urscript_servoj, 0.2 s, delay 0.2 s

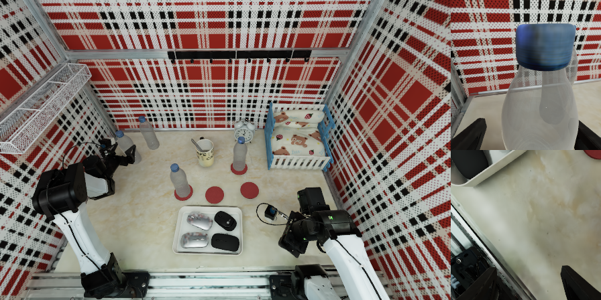R joints 5 49 42 -73 -12 -53, 137 -258 123, 16 22 -96, 85 -53 2, 65. L joints 23 126 56 69 32 2, 526 426 121, 99 -17 -3, -17 -99 -1, 85. Camera -49 -60 796, 64 1 -77, 1 -100 0
servoj([0.0835, 0.8496, 0.7349, -1.2825, -0.2083, -0.9296]) # right
rq_move(62) # right
servoj([0.3944, 2.2046, 0.9707, 1.1999, 0.5667, 0.0340]) # left
rq_move(3) # left

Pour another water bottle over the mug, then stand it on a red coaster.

servoj([0.3763, 2.2106, 0.9778, 1.1696, 0.5577, 0.0350]) # left
rq_move(0) # left
